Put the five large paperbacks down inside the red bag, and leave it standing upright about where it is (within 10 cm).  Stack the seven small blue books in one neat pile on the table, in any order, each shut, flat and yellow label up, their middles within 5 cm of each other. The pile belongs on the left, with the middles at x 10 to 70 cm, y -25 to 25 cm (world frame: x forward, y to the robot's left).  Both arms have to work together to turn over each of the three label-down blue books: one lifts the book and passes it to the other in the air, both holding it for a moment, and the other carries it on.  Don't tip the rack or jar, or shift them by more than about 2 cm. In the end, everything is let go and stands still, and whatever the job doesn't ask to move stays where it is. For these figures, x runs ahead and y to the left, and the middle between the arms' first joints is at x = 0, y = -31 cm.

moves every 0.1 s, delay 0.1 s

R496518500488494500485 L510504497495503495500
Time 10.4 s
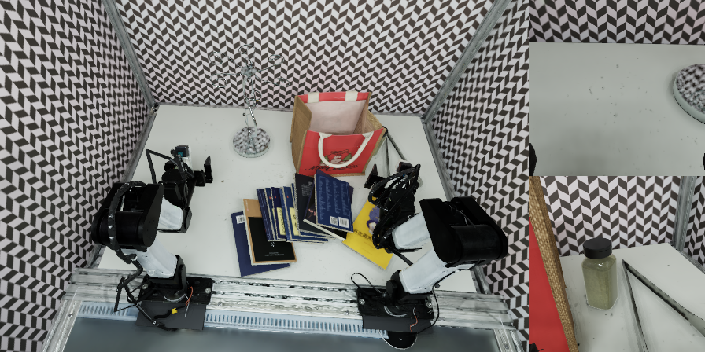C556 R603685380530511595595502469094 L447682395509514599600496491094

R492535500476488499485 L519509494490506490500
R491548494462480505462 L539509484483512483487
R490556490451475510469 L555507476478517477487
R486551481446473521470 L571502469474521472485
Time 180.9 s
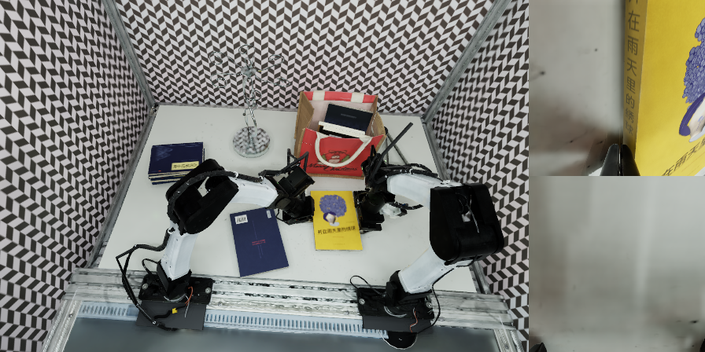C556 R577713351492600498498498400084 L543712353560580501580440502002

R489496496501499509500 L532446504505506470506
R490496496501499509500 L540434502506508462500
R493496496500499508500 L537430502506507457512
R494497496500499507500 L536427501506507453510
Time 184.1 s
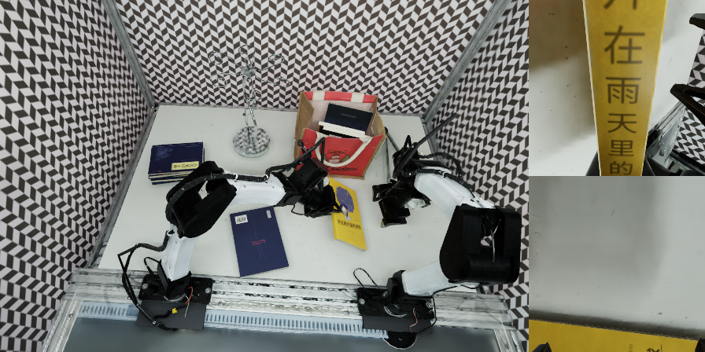C556 R589697348486599507519510402075 L559693352578563499563422504012

R474451494535442502489 L482425510502499473490
R470452495539438499493 L479414509504498466490
R468454495542437494489 L471412496504496464490
R467452496544437491492 L465413486505494465490
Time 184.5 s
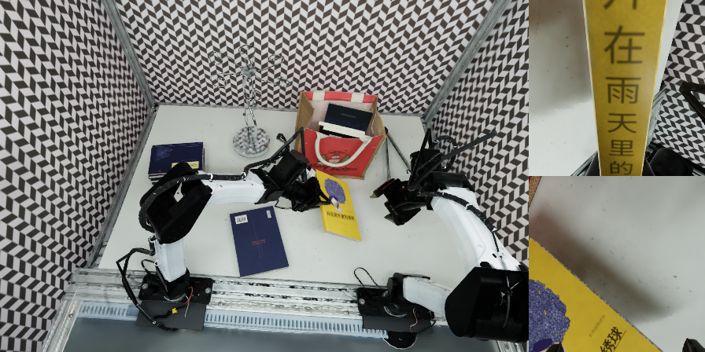C556 R582681345473590533566543438062 L548681354587549504549413510012

R467451496548439487488 L460415475505495468490
R467449497551441484492 L458415471505497469490
R467450497554443481492 L460407487508499469490
R467449498557445479500 L461403502510500469490
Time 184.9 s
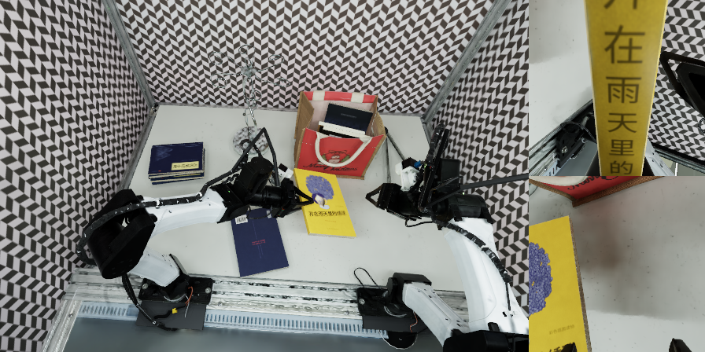C556 R575667342458574553589546507048 L532664345595530511528405514012

R468454499559449477500 L463412527511499472490
R468456499561451476500 L463425539510499476490
R468460498563455475500 L468437539510500481490
R469460497565457474500 L474438534512500483490
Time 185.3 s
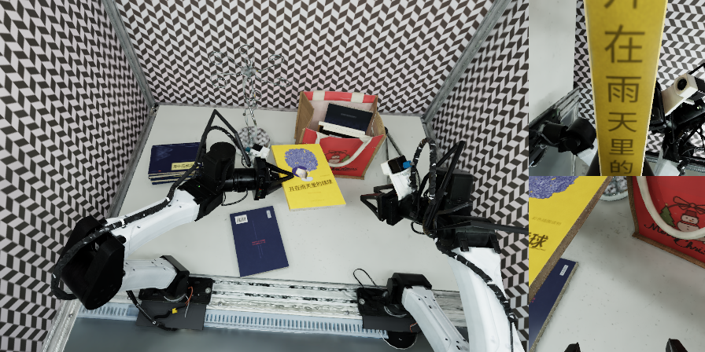C556 R568657342443551564577506564046 L518648359597512522509401514012

R470459495568460474500 L485444519514502486490
R470458494571463475500 L492452509514502489490
R470458492573466476500 L498462501512503491490
R471458489575468476500 L499467500511503493490
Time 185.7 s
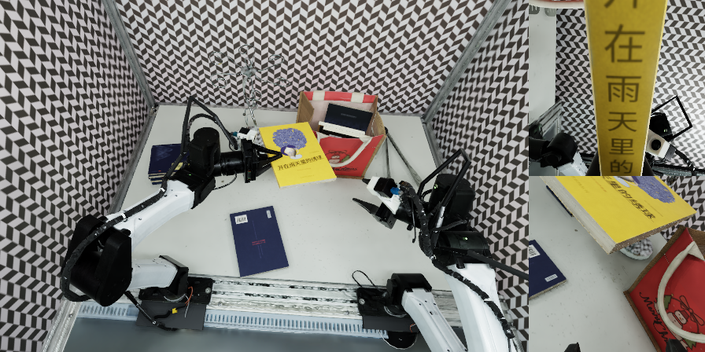C556 R560649342427527563543447573046 L514641365597505524502401512012

R472459492574472478500 L499469500511503494490
R473463494573475479500 L499469500512502494490
R473468498565481483500 L499469500512502494490
R474472503558486486500 L499470499512502494490
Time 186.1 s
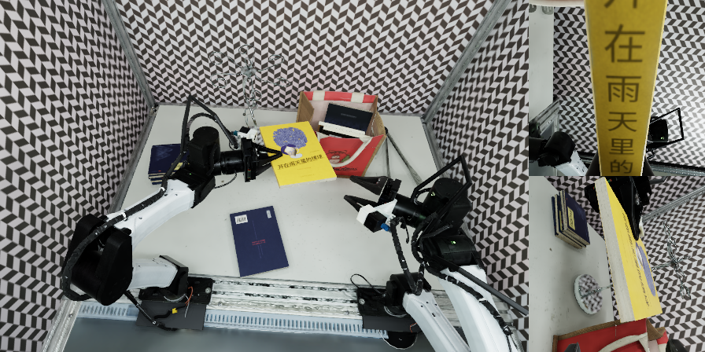C556 R551640342414507551511406532046 L514641365597504523501401512012

R475474505543491491500 L499472499511502494490
R476474508531496496500 L499479499509501495490
R482482507518499499500 L499488499506500497490
R489486507509501501500 L499494499503500499490
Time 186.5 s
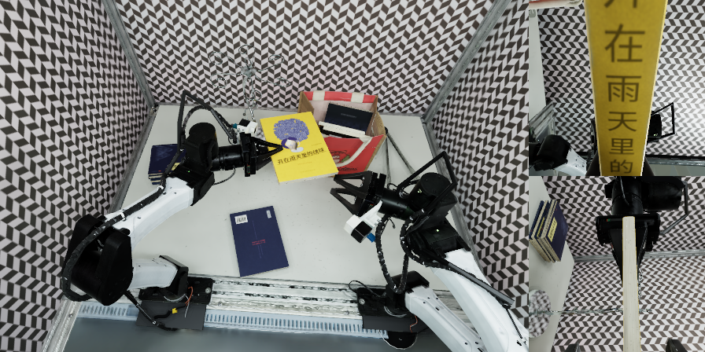C556 R542636342408501539501400504046 L514634365598498522497400504012

R497486506506503502500 L499498500
R500485505506503502500
R500484504506503502500
R500484503506503502500
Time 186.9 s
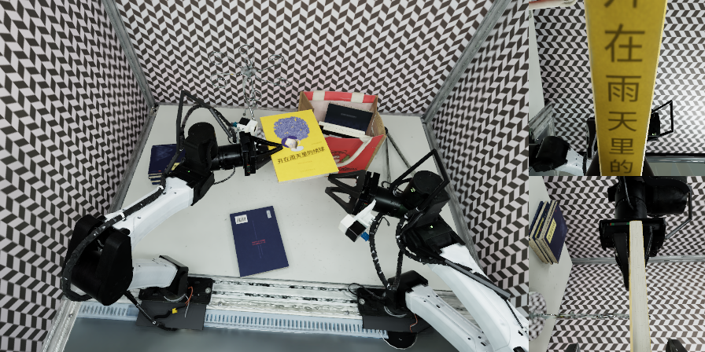C556 R541637343408501539500400503046 L514634365598497522497400503012

R500484503505503502500
R501484503505503502500
R501486502505502502500
R501491501503502502500
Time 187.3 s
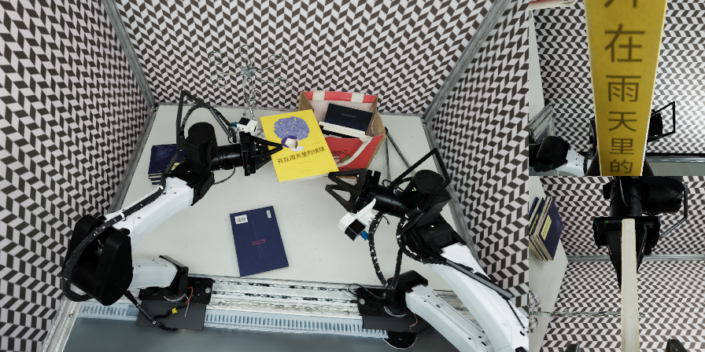C556 R541634343409499541501400499046 L514633365598497522496400503012

R500496500
hold
hold
hold
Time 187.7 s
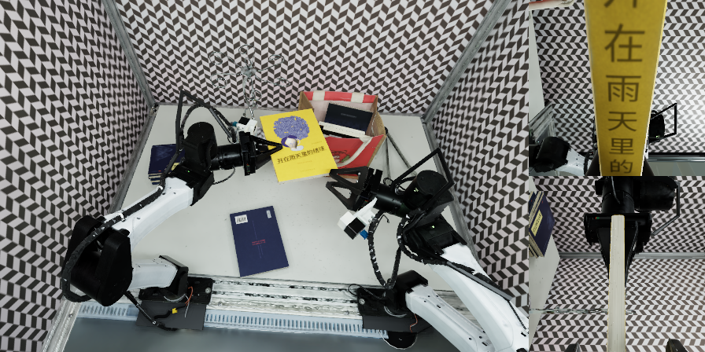C556 R541632344409497542502400497046 L514633365598497522497400502012

hold
hold
hold
R500502500
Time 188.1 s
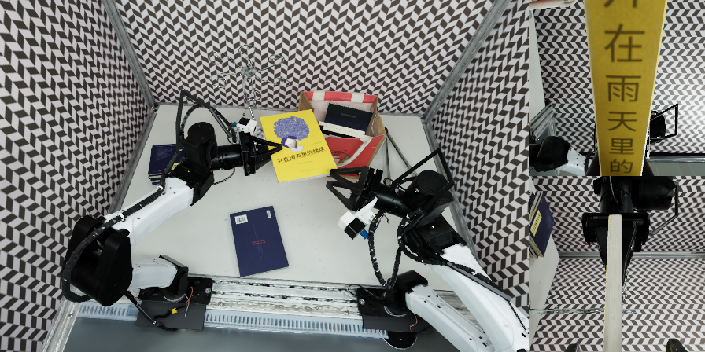C556 R541632343409497542503400498046 L514634365598497522497400503012

R500502500
R500502500
hold
R499500503
R497499505501501501500
R491498509
R485497513501501502500
R482498515500500501492
R481497517501501501492
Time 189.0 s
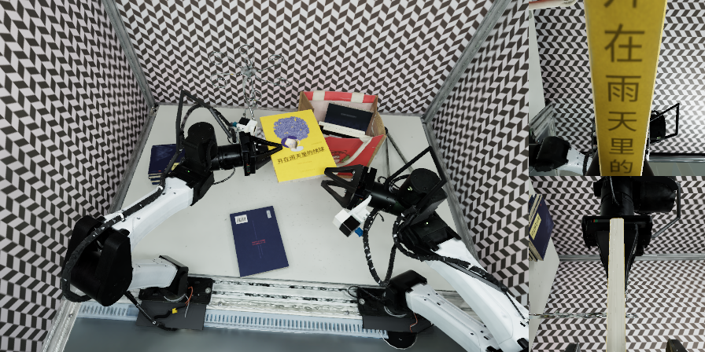C556 R536634346409498540503400500043 L514634365598497522497400503012

R485493513503501501473
R488491509504500501477
R494491506504501501473
R497496503502500500484 L501498499
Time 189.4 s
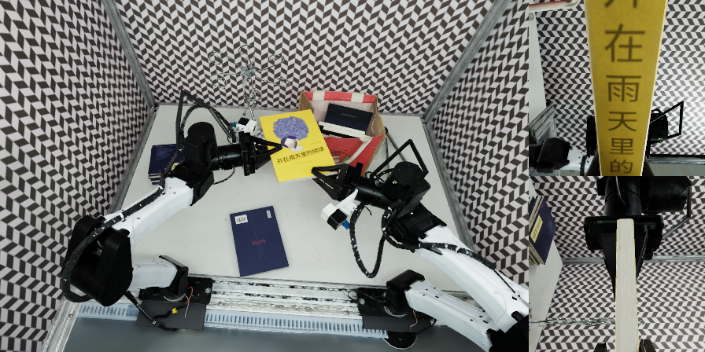C556 R532634349408497540503400500012 L513634365597498522497400503012

R499498502501500500489 L501498499500500499514
R499498502501500500489 L501498499
R499497502501500500489 L499502495498501500528
R499495501 L497509491496502501517
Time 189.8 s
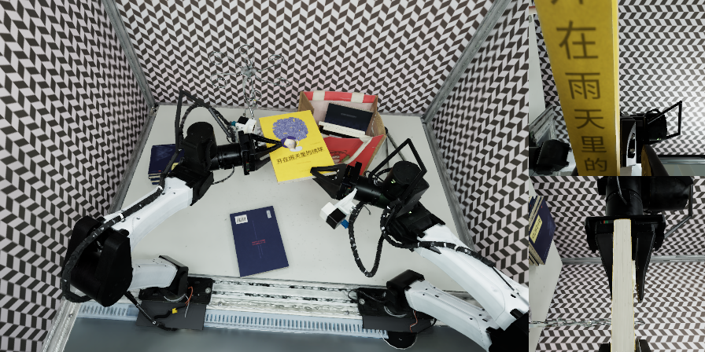C556 R532635350408498540502400501012 L513633365597497523496400501032

R499497500501500500490 L488513488496503503514
R499498499500499499490 L480519485495505504506
R506502500491498497490 L464532481491503507500
R512505501482498496490 L453544480487500510500
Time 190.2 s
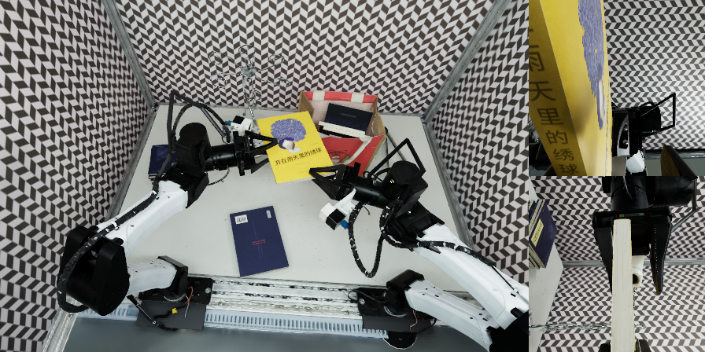C556 R531635349407499538502400503012 L507631362597496522496400499046

R525493505472498496490 L451566474480494518500
R535479507465499498490 L455587469474491525500
R543455509462499504490 L463604460470490535494
R546443507459499508490 L465613455468490543494
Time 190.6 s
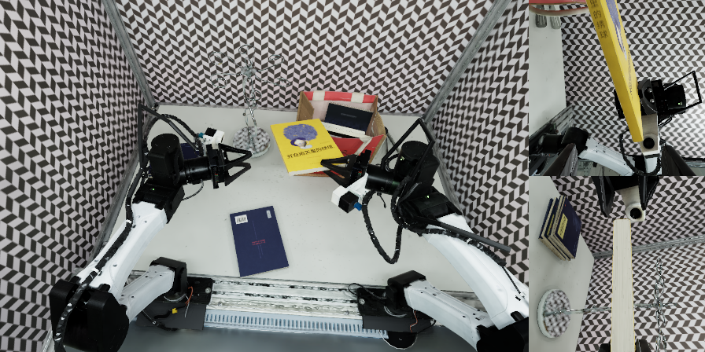C556 R543630357411514543500405532012 L492640356593512534511401504044

R547441509457500514490 L463618454468492552494
R546443510456501518490 L458618453469495559500
R544449516457502522490 L455614450472502564500
R541451523459503525490 L450611446475507567500
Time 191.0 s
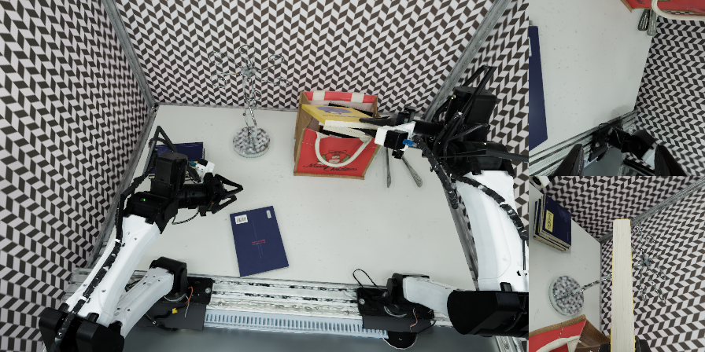C556 R562609368415520548517423561012 L485666346575557534552418524039

R534463537465503525490 L455596451479510561500
R529472548470504524490 L460579458483510554500
R517497549475502520490 L469559468486508540500
R510514547479502516490 L476544474488506529500
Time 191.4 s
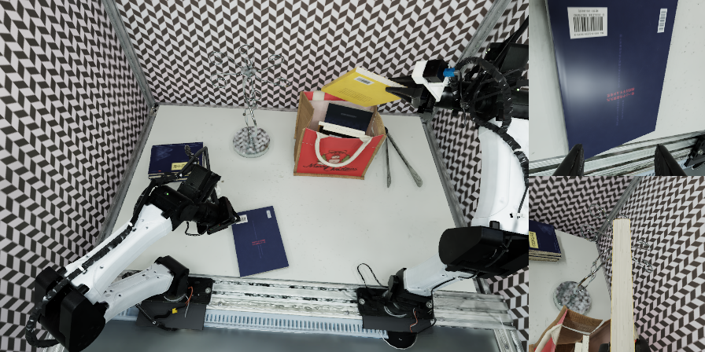C556 R573603386416519551537450578012 L482687337543588518586454521039

R503526527488500509490 L479531479489502519500
R499530511497500502490 L480524479489500514500
R496544509496500498490 L481521479489499512500
R494552512494501496490 L481521479489499511500
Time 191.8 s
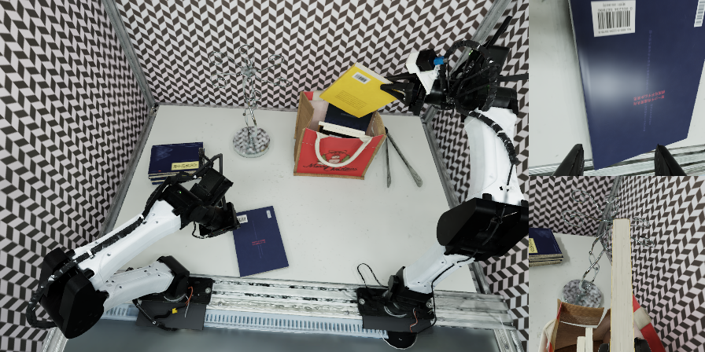C556 R575618395417523551543466584012 L481689337537591518589460519039

R493545515494501493490 L481521479489500511500
R493542519492502492490 L481521479489500511500
R493545523490502491490 L481521479489499511500
R493548524488503491490 L482519480490499510500
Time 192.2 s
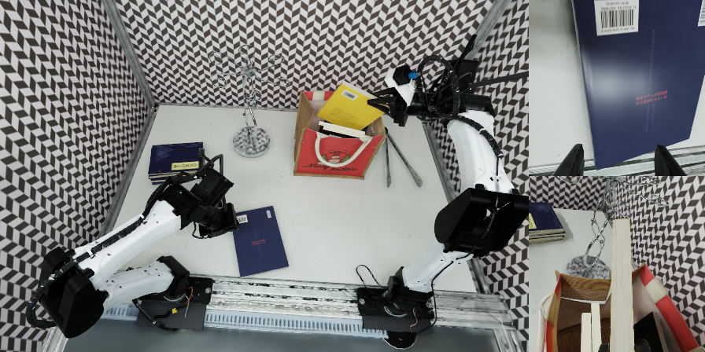C556 R573633400421535551543472586012 L480691335535592516590462520039

R492552521487503490490 L486514484491500508500
R492554518487502490490 L491507489494500505500
R491551515490501490490 L495503494497500503500
R492547515493501490490 L498501497
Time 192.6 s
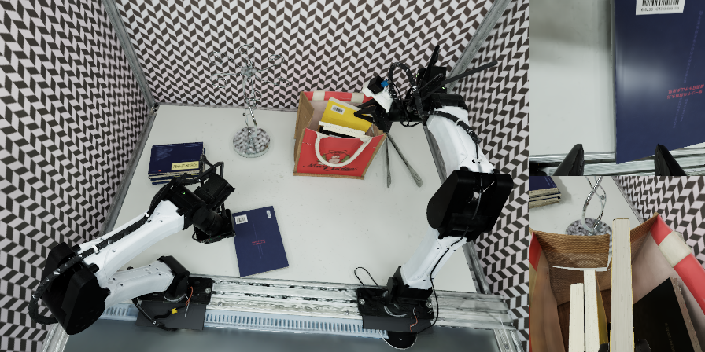C556 R570652407428551547543481588012 L477694332529595509593470523039

R493535512497500492490
R496528511499500495490
R501522509500501497514
R503520509500501498510
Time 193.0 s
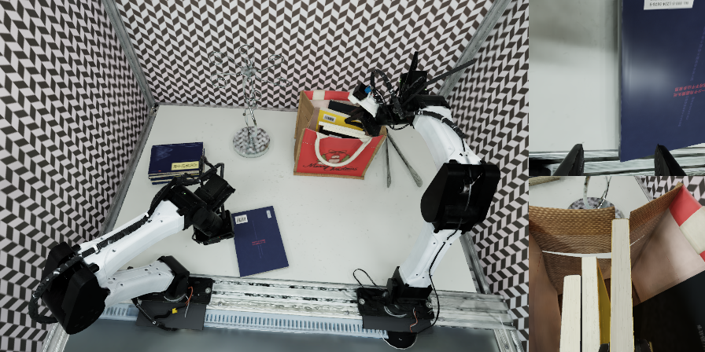C556 R567658409430556545542480589013 L476695331528596509593471523039

R504518507499501499519
R502516501497500500510
R501515498496500501506
R501515497495500501500
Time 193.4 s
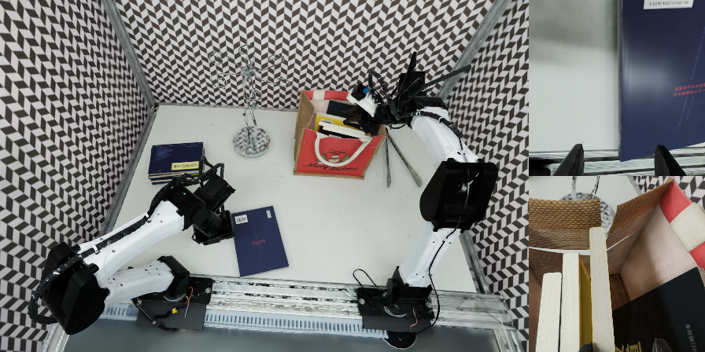C556 R568659411432556548542477588032 L476695331528596509593470523039

R501513497495500501500
R501509497497500501500
R500505497
R500505496
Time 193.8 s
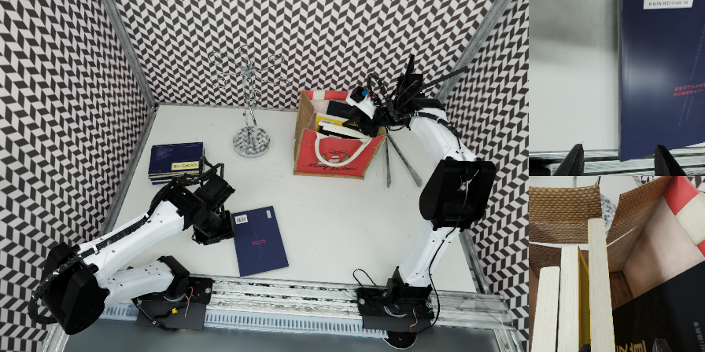C556 R568661411432556547542478588032 L476695331528595509593470523039

R500505496497500500500
R500504496497500500500
R500504496497500500500
R500504496497500500500
R500504496497500500500
R500504497
R500504497
R500504497
R500503497
R500503497
R500503497
R500503498
R500503498
R501503498
R501503498
R500503498
R499495496496501500500
R500488494494503501500
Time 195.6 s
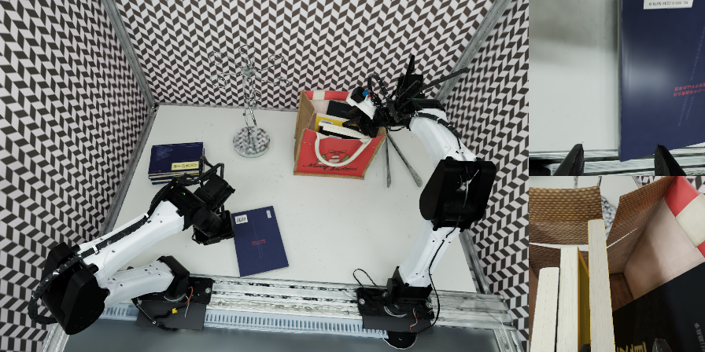C556 R568662411431556546542479588032 L476695331528595509593470523039

R503472496493508501500
R506456502496513501500
R513448517499526501488
R518443530503536500488
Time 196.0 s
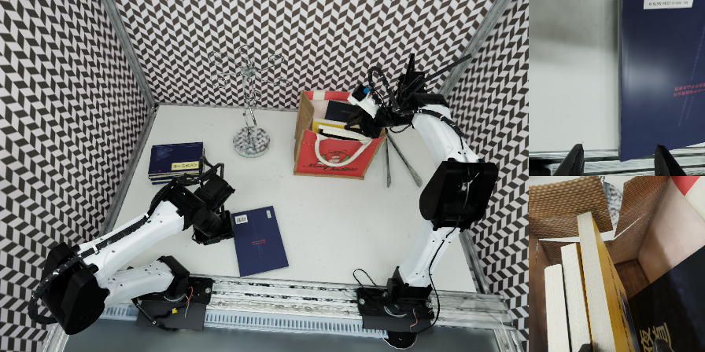C556 R570660407437564543552494585027 L476695331528595509593470523039

R523457536500548499485
R528466539497556497490
R533467540497561496487
R535464540499562496492
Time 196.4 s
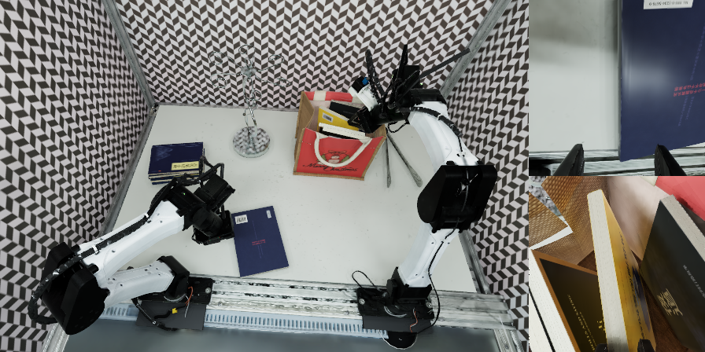C556 R573661408460577550582505557014 L476695331528595509593470523039

R532466544503555495487
R530469547506547495487
R525473551512534496487
R522479553515525496490
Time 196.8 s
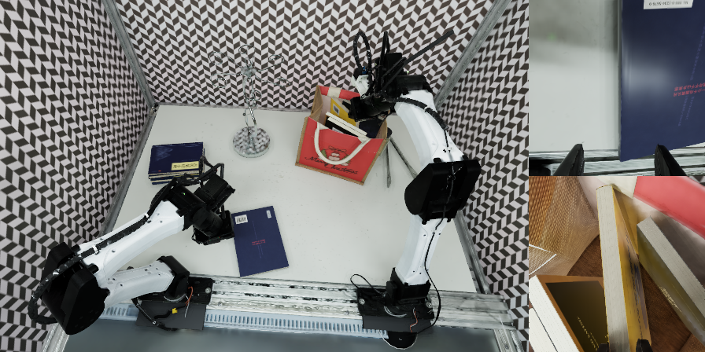C556 R573659414483584551597506522013 L476695331528595509593470523039

R518485551517517496490
R515490552517512496490
R512497547515509496490
R511504545513507496490
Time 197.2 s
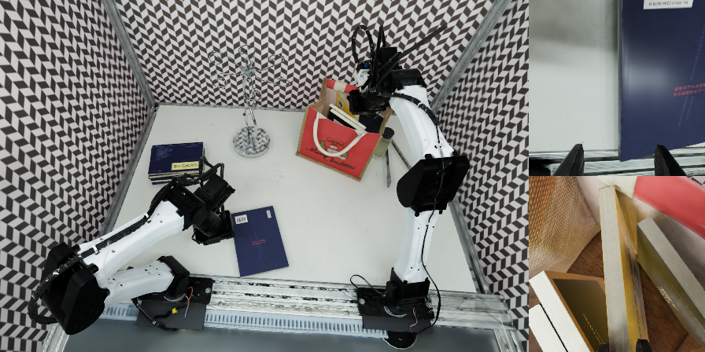C556 R575659419489584554599505514013 L476695331528595509593470523039

R510501539513506496490
R509499535514506497490
R508503528511506496490
R508507522508506496490
